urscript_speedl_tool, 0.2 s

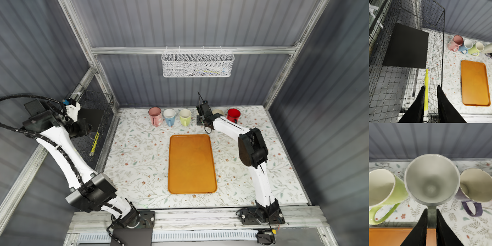R 117 792 672, -1 72 69, 100 1 1, 12. L -425 546 415, 2 78 62, 98 -14 13, 19. Camera 901, -1 78 63, 100 1 0

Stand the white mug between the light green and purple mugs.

speedl(in_tool([-0.033, -0.003, 0.044, 0.01, 0.02, 0.01]), a=5) # right
rq_move(255) # right
speedl(in_tool([-0.030, -0.024, 0.108, -0.03, -0.41, 0.04]), a=5) # left
rq_move(201) # left
